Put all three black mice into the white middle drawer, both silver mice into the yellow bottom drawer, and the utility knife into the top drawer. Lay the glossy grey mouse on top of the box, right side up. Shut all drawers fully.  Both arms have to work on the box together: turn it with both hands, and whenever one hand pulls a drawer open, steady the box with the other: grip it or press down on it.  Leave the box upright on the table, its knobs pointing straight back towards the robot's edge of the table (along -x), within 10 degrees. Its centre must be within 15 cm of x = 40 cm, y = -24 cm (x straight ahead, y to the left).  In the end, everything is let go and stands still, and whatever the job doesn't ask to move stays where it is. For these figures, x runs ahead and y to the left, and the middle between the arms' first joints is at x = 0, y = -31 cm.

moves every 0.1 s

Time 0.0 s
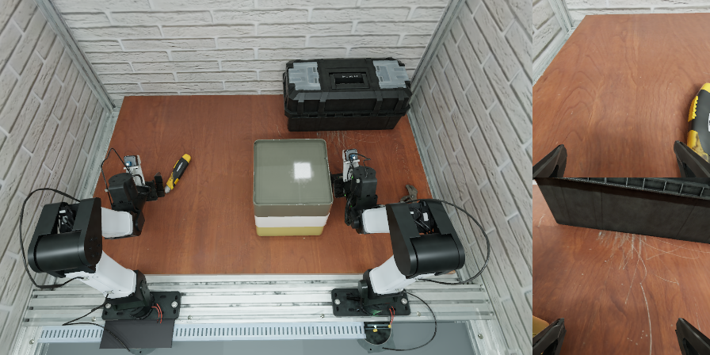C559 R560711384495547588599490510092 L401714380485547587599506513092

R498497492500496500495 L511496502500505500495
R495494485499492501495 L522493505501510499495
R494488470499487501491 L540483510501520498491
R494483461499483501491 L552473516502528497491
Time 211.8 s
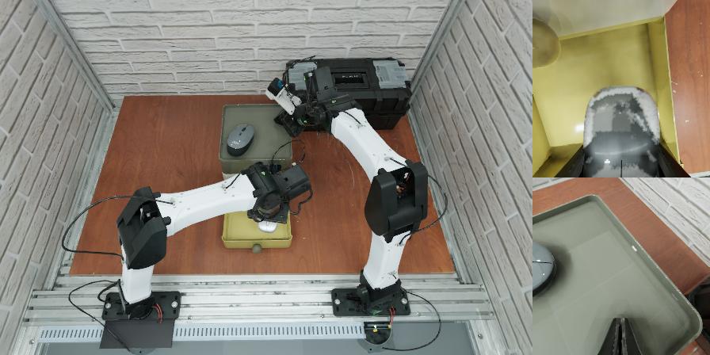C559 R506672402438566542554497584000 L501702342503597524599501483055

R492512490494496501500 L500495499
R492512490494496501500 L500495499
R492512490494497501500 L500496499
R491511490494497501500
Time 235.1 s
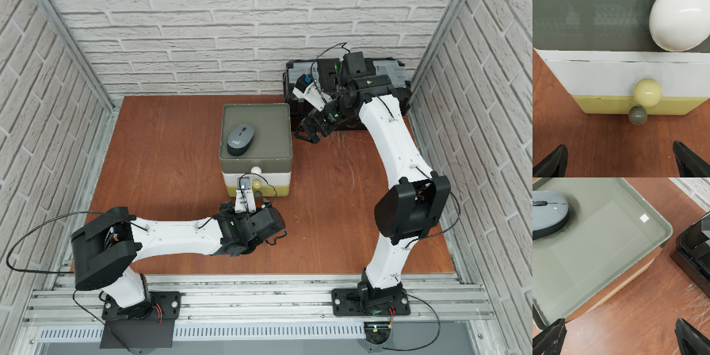C559 R526664389447580529559509580090 L485701351499556583600498503090

R481452502518491512500 L491496489498501503500
R480451504518492512500 L493497490498501503500
R480451505519492512500 L494496491
R480451506519493512500 L494495491
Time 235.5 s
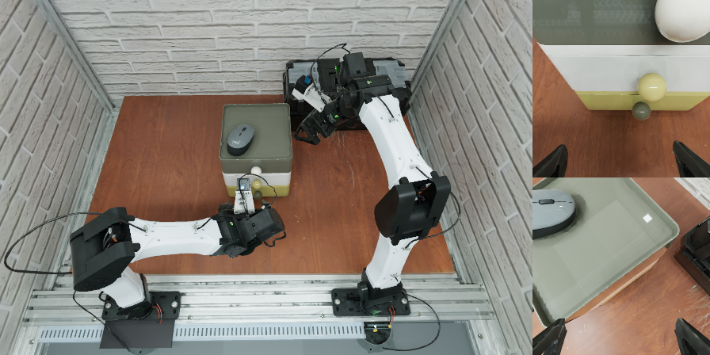C559 R525663388446579528557510582090 L485702350498558582600500502090

R483452507519494511500 L496495493
R485458508517495509500 L496496496
R487470509513496507500 L497500498
R490484510508497505500 L498502499
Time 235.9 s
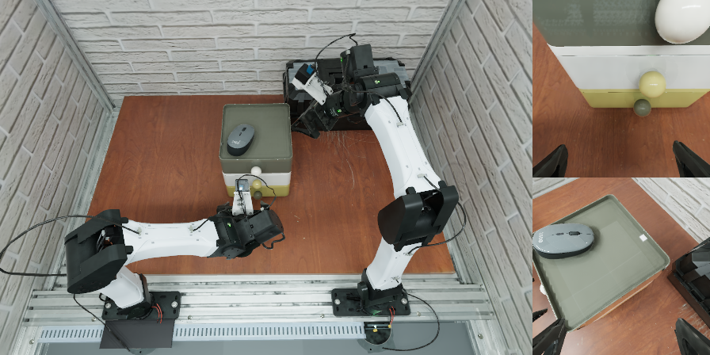C559 R522653389438570536553504585090 L484700348498558581600501502090

R494496508504498502500
R498501506
R500503505
R500504503
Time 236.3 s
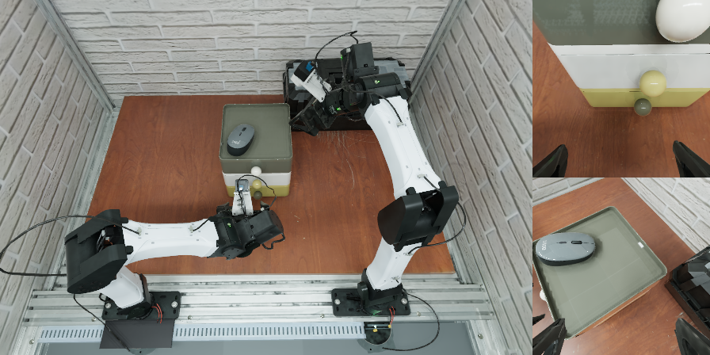C559 R521651390437568537552501586090 L484700348498558581600501502090

R500505503
R501506502
R501506502
R501505501
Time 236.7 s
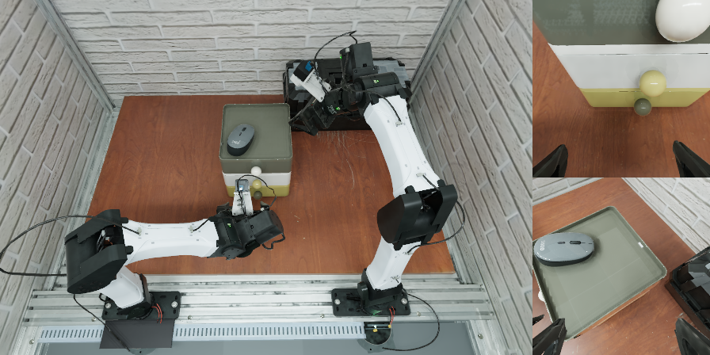C559 R521652390437568537552502586090 L484700348498558581600501502090

R501503500
R501502500
hold
hold
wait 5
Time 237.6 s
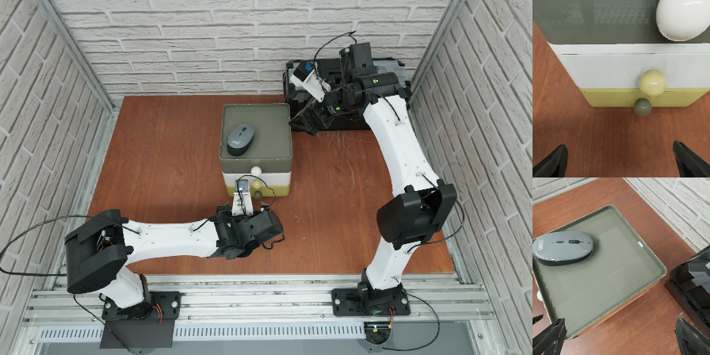C559 R521652391437568537552502585090 L484701348498558581600501502090

hold
hold
hold
hold
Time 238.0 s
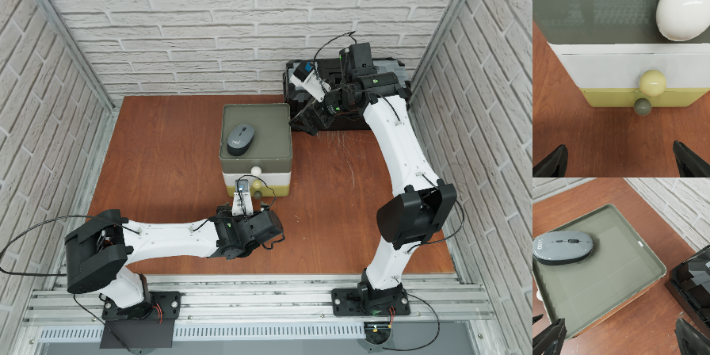C559 R521652390437569537552502585090 L484701348498558581600501502090

hold
hold
hold
hold
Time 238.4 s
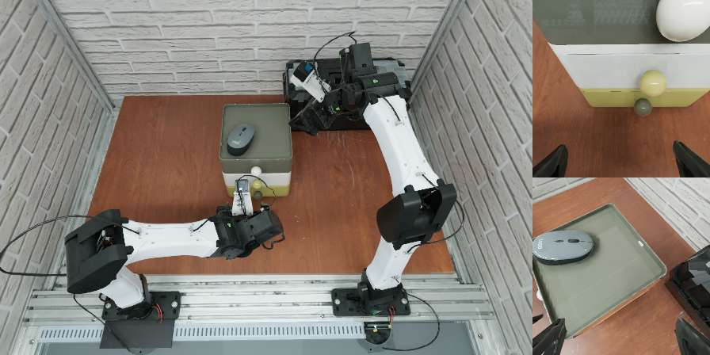C559 R521652390437569537552502585090 L484700348498558581600501502090

hold
hold
hold
hold
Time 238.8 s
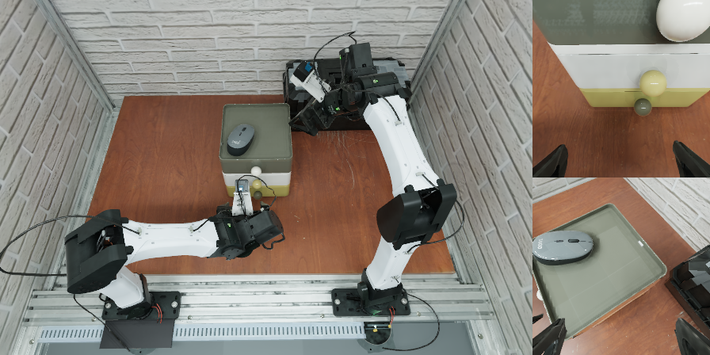C559 R521652390437569537552502585090 L484700348498558581600501502090

done
